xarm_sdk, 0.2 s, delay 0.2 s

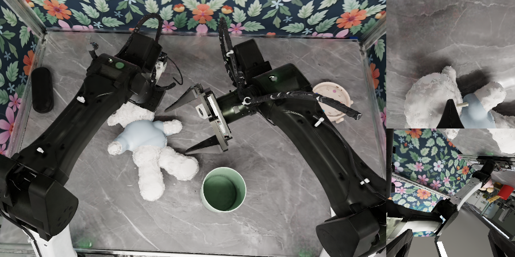R 312 33 271, -39 89 -23, -74 -45 -49, 94. L 452 139 115, 25 -4 -97, -40 -91 -7, 0. Camera 156 0 762, 31 2 -95, 4 -100 -1
right.set_servo_cartesian([312.0, 32.8, 271.4, -115.0, 56.9, 2.0])
right.set_gripper_position(839)
left.set_servo_cartesian([451.9, 138.7, 115.0, -175.7, -14.3, -24.9])
left.set_gripper_position(0)

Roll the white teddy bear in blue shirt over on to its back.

right.set_servo_cartesian([325.8, 19.4, 271.1, -118.7, 58.5, -3.6])
right.set_gripper_position(849)
left.set_servo_cartesian([427.8, 156.8, 90.8, -172.7, -1.4, -23.5])
left.set_gripper_position(370)
